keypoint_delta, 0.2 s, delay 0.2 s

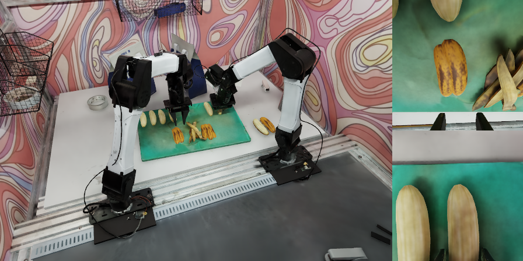R 100 678 894, -9 91 40, 98 0 22, 34. L -71 627 743, 5 98 -19, 97 0 25, 30. Camera 709, -1 67 74, 100 1 0

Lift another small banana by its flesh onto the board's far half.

R497457496497500499506500500 L499466500506499503498501500
